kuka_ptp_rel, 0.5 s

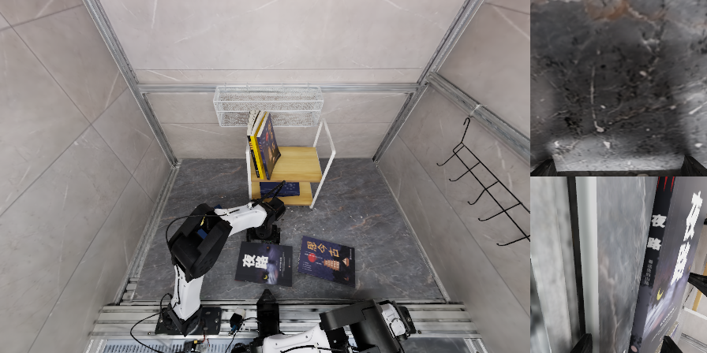R joints 102 127 76 -51 54 14, 61 56 22, 82 3 -57, 57 5 82, 44. L joints -41 115 72 -47 0 -36, 268 69 13, 0 0 -100, -10 -99 0, 85. Camera -50 65 801, 65 0 -76, 0 -100 0

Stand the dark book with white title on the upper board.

R: PTP_REL {A1 0.04, A2 -0.10, A3 0.00, A4 -0.02, A5 -0.17, A6 0.10}
R: GRIP(45.3)
L: PTP_REL {A1 -3.24, A2 -6.71, A3 -9.27, A4 2.59, A5 -0.34, A6 -11.45}
L: GRIP(85.1)
